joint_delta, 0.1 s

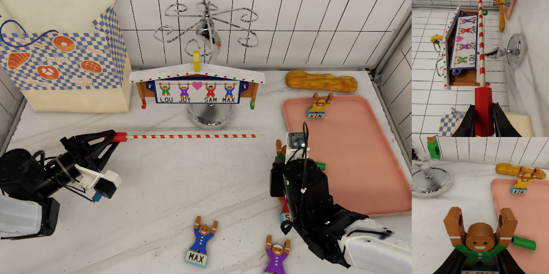R joints 31 80 26 22 29 12, 346 -192 103, 89 -4 -46, 0 -100 7, 40. L joints 6 102 25 77 54 87, 374 206 154, 67 -74 0, -4 -4 -100, 20. Camera 4 5 714, 56 -1 -83, -1 -100 1

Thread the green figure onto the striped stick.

R512503512549512495460 L500500500500500500480
